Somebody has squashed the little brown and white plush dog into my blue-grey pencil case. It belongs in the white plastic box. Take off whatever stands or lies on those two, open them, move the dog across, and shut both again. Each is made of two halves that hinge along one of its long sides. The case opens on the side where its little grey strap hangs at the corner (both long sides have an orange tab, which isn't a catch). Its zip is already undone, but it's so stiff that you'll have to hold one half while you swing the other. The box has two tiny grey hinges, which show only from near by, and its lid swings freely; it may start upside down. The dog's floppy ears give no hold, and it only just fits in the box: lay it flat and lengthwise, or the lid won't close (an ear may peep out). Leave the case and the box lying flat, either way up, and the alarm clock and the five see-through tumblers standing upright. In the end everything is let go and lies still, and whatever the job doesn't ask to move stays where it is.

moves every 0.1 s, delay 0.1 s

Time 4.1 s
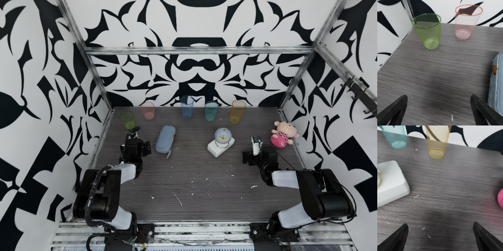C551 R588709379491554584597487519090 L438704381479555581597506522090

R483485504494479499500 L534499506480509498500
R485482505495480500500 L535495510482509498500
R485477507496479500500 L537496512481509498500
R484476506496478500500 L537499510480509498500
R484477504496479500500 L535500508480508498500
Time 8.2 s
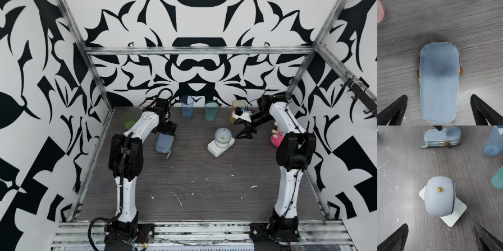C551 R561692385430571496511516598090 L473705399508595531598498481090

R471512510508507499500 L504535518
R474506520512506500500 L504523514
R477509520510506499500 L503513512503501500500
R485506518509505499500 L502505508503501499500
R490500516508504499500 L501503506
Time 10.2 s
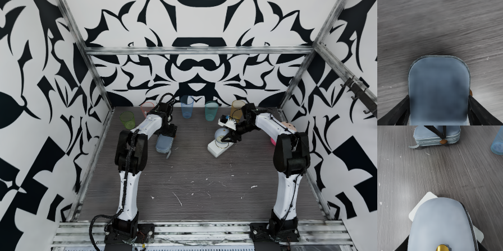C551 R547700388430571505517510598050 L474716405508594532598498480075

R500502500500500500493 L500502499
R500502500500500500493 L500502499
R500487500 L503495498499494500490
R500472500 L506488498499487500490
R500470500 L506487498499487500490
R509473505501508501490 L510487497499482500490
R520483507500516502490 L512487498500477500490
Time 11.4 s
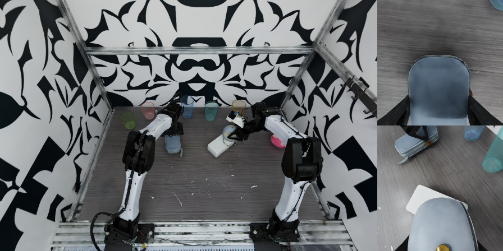C551 R560696391437574523548513587050 L482715404496595532598497520075

R535486527506529502490 L499501496499485501490
R536485528506529502490 L497501495499491501490
R536485528507529502490 L498501495498494501490
R538485528507529501490 L499501495498495501490
R539485528507530501490 L499501495498496501490
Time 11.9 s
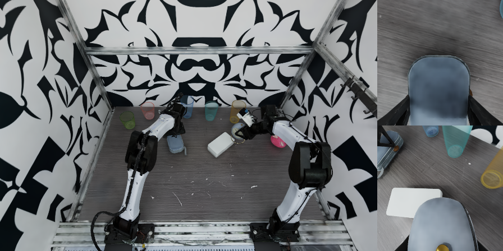C551 R573697397450575542575513565050 L482715404492594533595497530075

R540489529508530501490 L500501495498496501490
R540493529508529501490 L500501495498497501490
R530491525508522500490 L501501495498498500490
R521495522509515500490 L501501496
R514499520510509500490 L501501496
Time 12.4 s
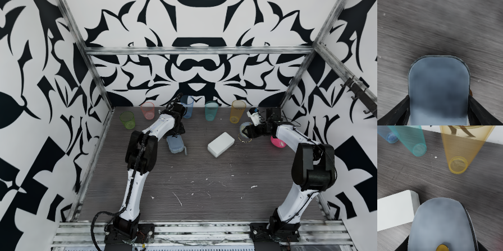C551 R585700402466576555591512540050 L481715404491594533594498533075

R511504517509507500490 L501501497
R510504517508505500490 L501501497
R509502518508504500490 L501501497
R509503518508504500490 L501501497
R509506516507503500490 L501501497
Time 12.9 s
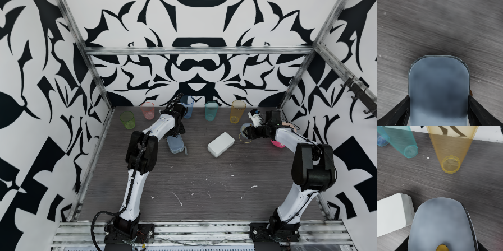C551 R586703403469575558593511535050 L481715404491594532594498533075

R509509515506503500490 L501501497
R509508515505503500490 L501501497
R508507515506503500490 L501501497
R508504515506503500490 L500501498
R507502514506502500490 L500500498
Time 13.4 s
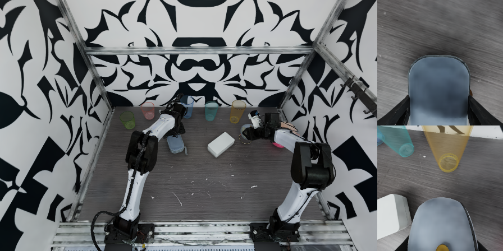C551 R587707403470575559594511534050 L481715404491594532594498533075

R507499514506502500490
R507499513506502500490
R507499513505501500490
R506499512505501500490
R505498511505501500490
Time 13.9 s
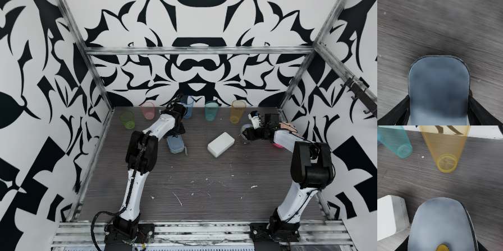C551 R588708404471574560594511533050 L481715404491594532594498533075

R503495509504500500490
R501494507504500500490
R500496504
R499497503
hold
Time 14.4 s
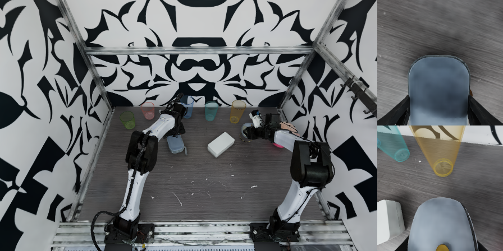C551 R589707407471572564594509533050 L481716404491594532594498533075

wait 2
R500507500
R500514500
R500516500
R500516498
R500512497
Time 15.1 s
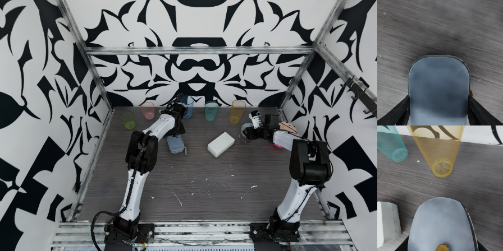C551 R589711408471572564594509533050 L481716404491594532594498533075

R500508497
R500505497
R500505496
R500505496
R500506495
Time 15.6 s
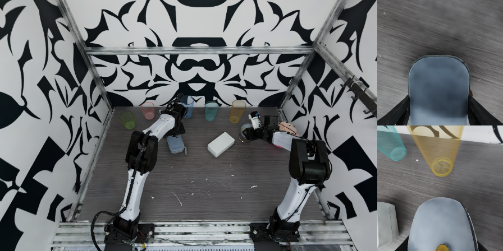C551 R589711408471571564594509533050 L481716404491594532594498533075

R500505496
R500503497
R500503497
R500503497
R499503497499500499540
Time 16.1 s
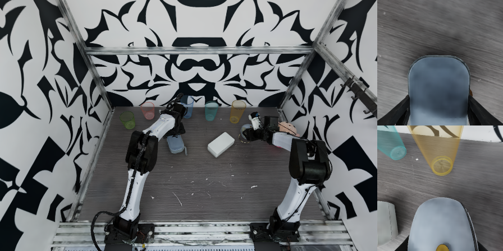C551 R589712408471571564594509533050 L481716404491594532594498533075

R499503497499500499540
R500503497498500499526
R500501498
hold
hold
R506486487
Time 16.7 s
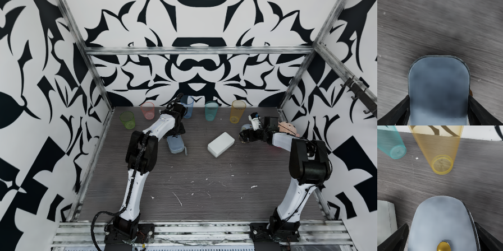C551 R589712407471571564594509533089 L481716404491594532594498533075

R512471475
R516456465
R518446462
R499461462503499501500
R479483461501497502500
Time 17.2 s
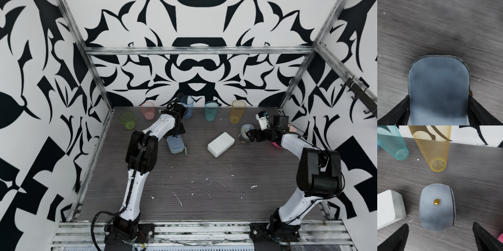C551 R596697398475570567595506529089 L481716404491594532594498533075

R465500460499497502500
R470501474
R472495480503500501500
R472491483505502501500
R466492479506502501500
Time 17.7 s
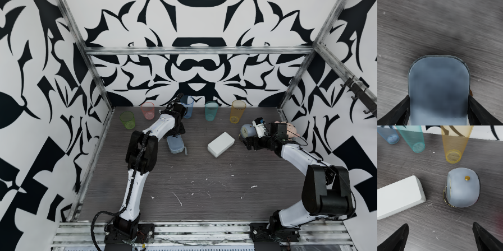C551 R583699384471571564594508533089 L482715404491594532594498533075

R473490487506502501500
R475490490506504501500
R473492491506505501500
R465495486506504501500
R474494491506504501500
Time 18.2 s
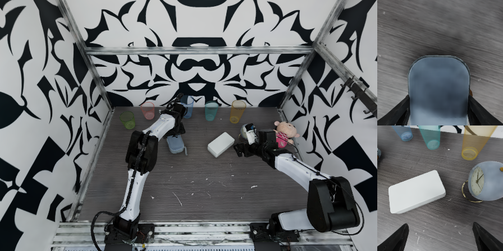C551 R569699375470570565593507536089 L482715404491594532594498533075

R476493494507505502500
R473492494507506502500
R465494490507505502500
R473492494507504502500
R475493497507506502500
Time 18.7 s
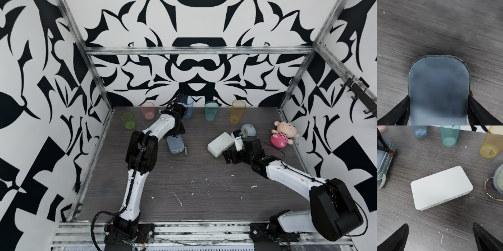C551 R555701368469569566593505537089 L482715404491594532594498533075

R472493498507506503500
R464496495507505503500
R472499497505505502500
R474502499505506502500
R471501500505507502500
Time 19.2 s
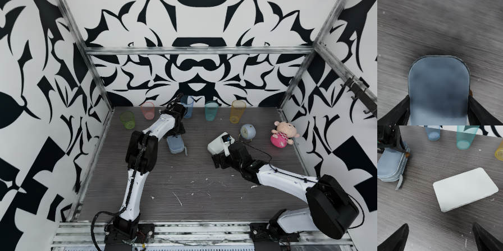C551 R543702365470566569593504536089 L482715404491594532594498533075

R461500498506506503500
R469496502506505503500
R468491507508506505500
R465490509509507505500
R456493506508506505500
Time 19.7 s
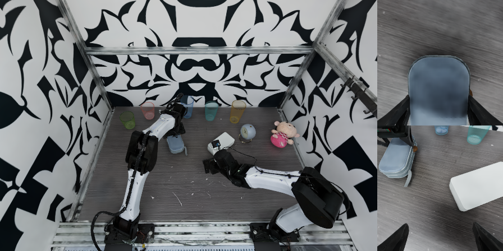C551 R531706361472565571594502535089 L482715404491594532594498533075

R464493505507504505500
R467493508507505505500
R465494510508506505500
R456497510508505504500
R464496507507504504500
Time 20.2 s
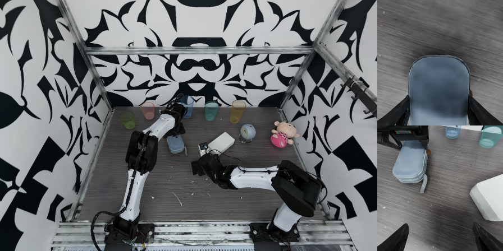C551 R515709360472562573593500536089 L482715404491594532594498533075

R467497512507505504500
R466499516507505504500
R460502518507505504500
R467501513507504504500
R475499515507504504500
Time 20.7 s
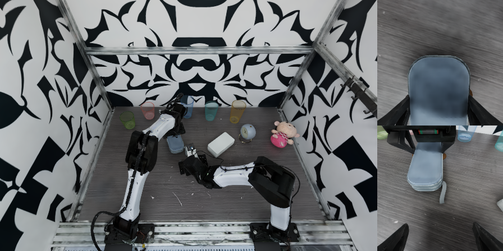C551 R502714364472559576594499535089 L482715404491594532594498533075

R481498518507504504500
R482497520506504504500
R485498519506503503500
R488497517505503503500
R489496515505503502500
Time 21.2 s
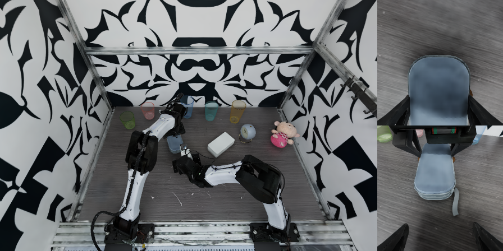C551 R496716368472556578594500534089 L482715404491594532594498533075

R490496514505502502500
R492496514505502502500
R493497514505503501500
R493498514505503501500
R494496513505503501500
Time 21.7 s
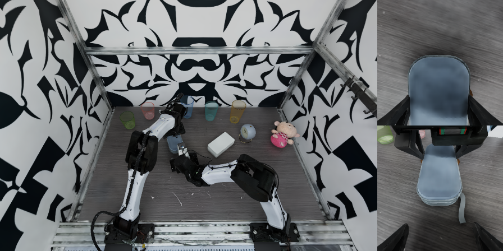C551 R493717370472555579594500534089 L482715404491594532594498533075

R497495510504503501500
R498494509504503502500
R499494509504503502500
R499494509504502502500
R499494508504502501500
R499495507503502501500
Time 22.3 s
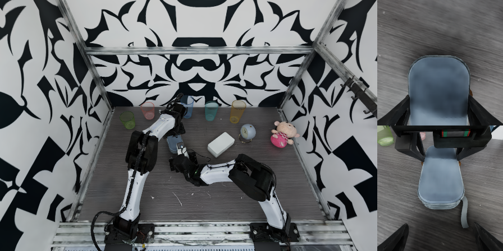C551 R492717371472553580594500533089 L482715404491594532594498533075

R499496505
R499498502
hold
hold
hold
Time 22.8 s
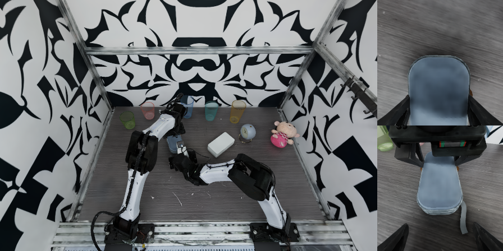C551 R492716373473551581595500532089 L482715404491594532594498533075

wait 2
R497505508
R495509514
R494510516
R495510513
R493507510
R491505508
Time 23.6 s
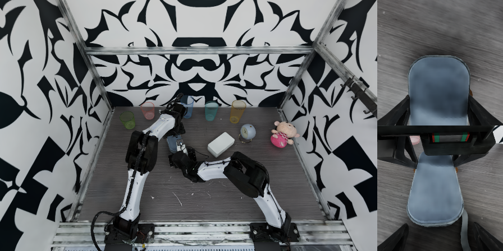C551 R491719379475551582596498530089 L482715404491594532594498533075

R492504507499497501500
R493504505499497501500
R493505504499497501500
R493505504499497501500
R494504503499498502500
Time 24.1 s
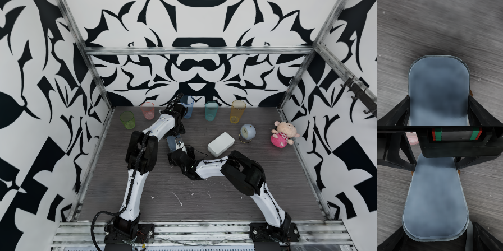C551 R490721382475551582595498530089 L482715404491594532594498533075

R495503502499498502500
R495502502499498502500
R495501501499498502500
R495501500499498501500
R496500500499498501500
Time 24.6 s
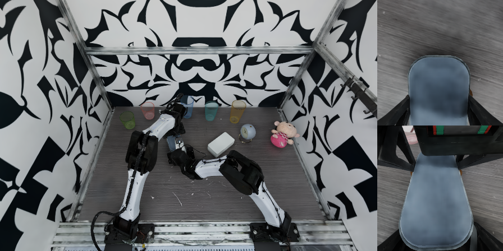C551 R489722383475551582595499530089 L482715404491594532594498533075

R496500499498498501500
R497501499498498501500
R497502498498498501500
R498502498498498500478
R498502498499498500478
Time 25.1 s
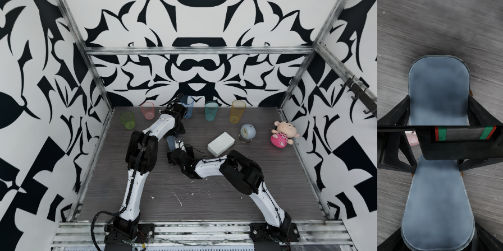C551 R488721383473551582595500531080 L482715404491594532594498533075

R500502499499499500487
R500502499499499500487
R500502499499499500487
R500502499
R500502499
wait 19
R501501499500500499514
R501501499500500499507
R501501499500500499505
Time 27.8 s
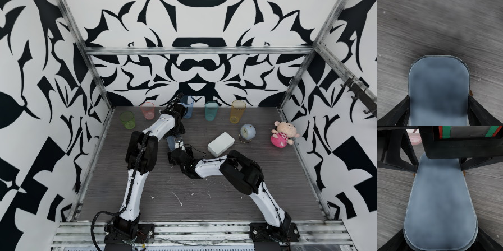C551 R488722383471552580594501534088 L482715404491594532595498532074

R501498500
R501498500
R501498500
R502498500
R503498499
R504498500
R503498500
R503498500
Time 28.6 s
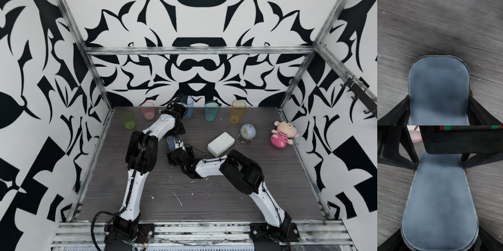C551 R488722383472552580594500533087 L482715403491594532595498532074

R503498500
R503498500501502500480
R503498500501502500480
R503498500501502500487
R503498501501502500488
R503498501501502500488
R503498501
R503498501
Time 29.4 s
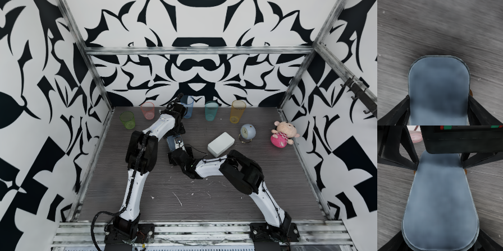C551 R488722383471552581594501533080 L482715403491594532595498533074

R503498501
R503498501
R502498501
R502498501
R502498501
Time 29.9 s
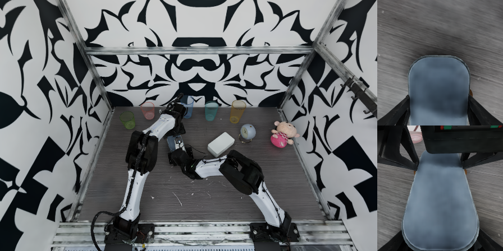C551 R488722382472552581595501532080 L482715403491594532595498532074

R502498501
R502498501
R501499501
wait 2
R501499500500500499514
R501499500500500499507
R500499500500500499505
R495499499
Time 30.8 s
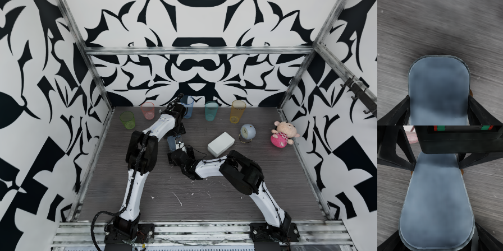C551 R490722382475551582595499530087 L482715403491594532595498532074

R495499499499497501500
R495499499499497501500
R496499498499497501500
R496499497
R496500497
R496500498
R496500498
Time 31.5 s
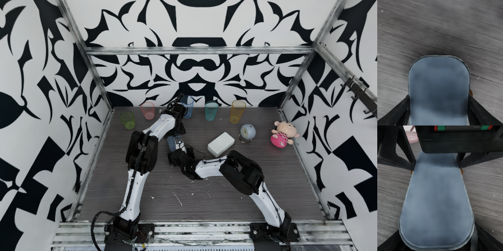C551 R490722382475552582595498530087 L482715403491594532595498532074

R496500498
R496500498499498502480
R496499498499498502480
R498499499500499501489
R498499500500499501489
R498499500500499501489
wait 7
L500499500501501497490
L500498500502501494490
L499496499504501487490
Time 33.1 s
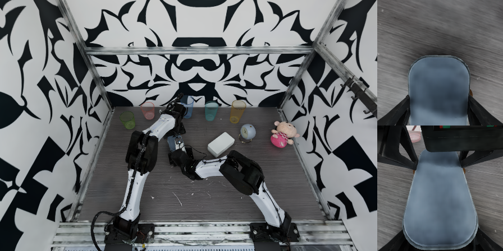C551 R489722382474552581595499531078 L482715403492594533594496533074

L498493500506501481490
L498492501508501477490
L499491501508502476490
L499492501508502475490
L500492501508502475490
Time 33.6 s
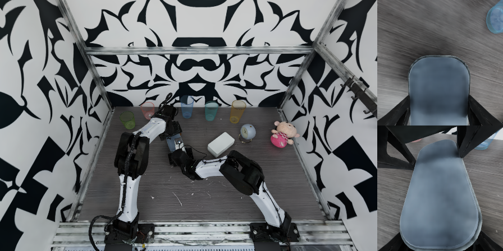C551 R489722381473552581595500532078 L480713402516590541589469532074

L499492501508502475490
L499492501509502475490
L498493500508502475490
L498493500508502475490
L498494500508502475490
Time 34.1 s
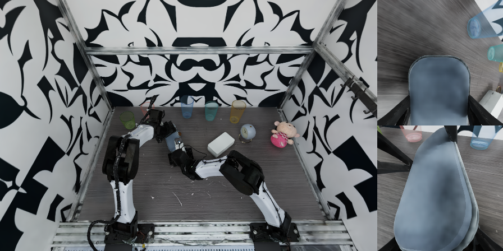C551 R489722381473552581595500532078 L478710402542576550575440527074

L497494500509501474490
L497495500509501474490
L497495500509501475490
L497495500509501475490
L497496500509501475490
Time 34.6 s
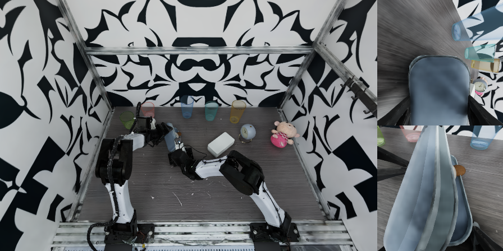C551 R489722381473552581595499532078 L475709401563554557553418519074

L497496500509501474490
L497496501509501474490
L496497501509501474490
L496497501509501474490
L498498501506501481490
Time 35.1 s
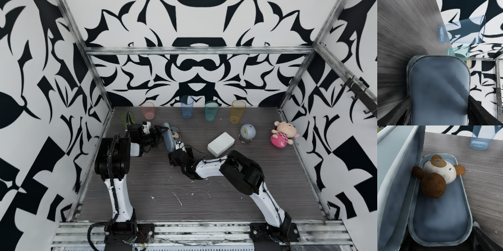C551 R489722382473552581595500532078 L473708400576525560525403509074

L500498501504500489490
L501498502502499494490
L500498502501499497490
L500499502
L501499502
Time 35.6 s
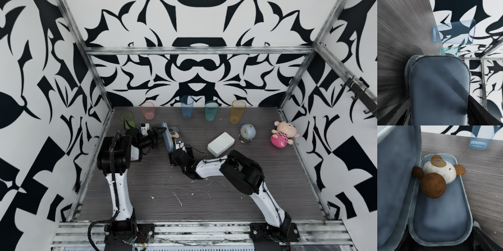C551 R489722382473552581595500532078 L472708400578517561516402507074

L501498502
L500499502
hold
hold
hold
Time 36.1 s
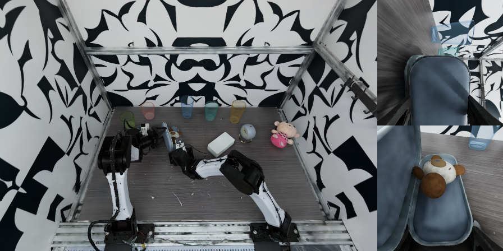C551 R489722382473552581595500531077 L472708400578516561515401506074

hold
R500500499500500500514
R500500499500500500513
R499500499500500500510
hold
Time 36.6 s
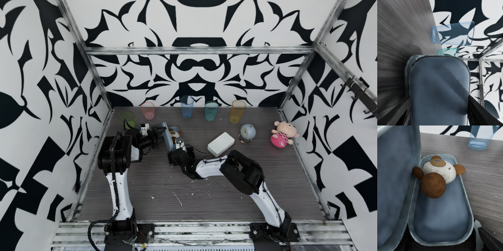C551 R489722382473552581595501531089 L472708401577515561514401508074

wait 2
R503494491
R506488482
R510483474
R513478471
R514481477
R515488481500502497500
